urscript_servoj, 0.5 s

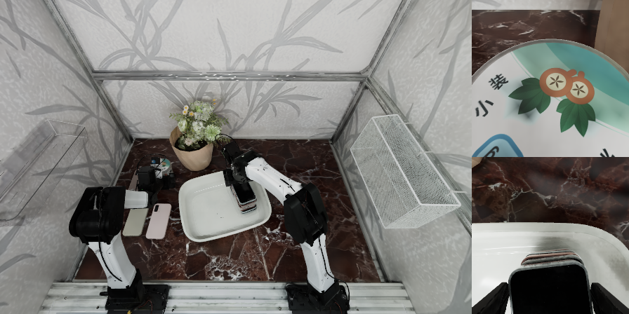R joints 36 124 106 -52 9 20, 422 -37 96, 37 6 -93, 23 -97 3, 75. L joints 2 113 48 31 1 0, 481 319 28, 82 2 -57, 2 -100 0, 88. Camera -60 -28 847, 62 0 -78, 0 -100 0
servoj([0.6233, 2.1562, 1.8432, -0.9105, 0.1638, 0.3498]) # right
rq_move(39) # right
servoj([0.0372, 1.9759, 0.8419, 0.5328, 0.0105, 0.0074]) # left
rq_move(2) # left

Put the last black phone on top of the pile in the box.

servoj([0.6235, 2.1621, 1.8425, -0.9106, 0.1589, 0.3511]) # right
rq_move(1) # right
servoj([0.0343, 2.0104, 0.8761, 0.5558, 0.0094, 0.0072]) # left
rq_move(0) # left
